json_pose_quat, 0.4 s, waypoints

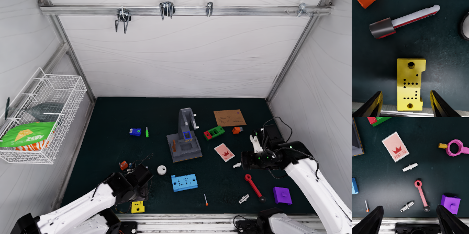R 215 -269 180, 34 0 -94, 1 -100 0, 80. L 135 221 55, 26 2 -97, 10 -99 0, 75. Camera -121 56 877, 64 -1 -77, -1 -100 1
{"right": {"position": [0.215, -0.269, 0.180], "rotation": [0.000, 0.985, 0.004, 0.170], "gripper": 0.080}, "left": {"position": [0.135, 0.221, 0.055], "rotation": [0.005, -0.990, -0.051, -0.132], "gripper": 0.075}}

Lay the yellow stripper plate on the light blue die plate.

{"left": {"position": [0.146, 0.219, 0.021], "rotation": [0.005, -0.991, -0.037, -0.131]}}
